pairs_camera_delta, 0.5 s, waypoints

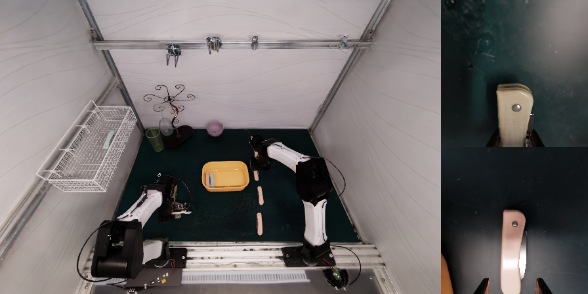R 202 123 978, -1 51 86, 100 0 1, 37. L -236 328 836, -1 66 75, 17 74 -65, 23. Camera 879, 0 -64 -77

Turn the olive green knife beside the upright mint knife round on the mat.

R: position x=+0 y=+0 z=+0 rotation rx=+0.0 ry=+0.3 rz=-0.1 grip=+1 | L: position x=+0 y=-9 z=-4 rotation rx=+0.6 ry=-41.1 rz=-47.4 grip=-4
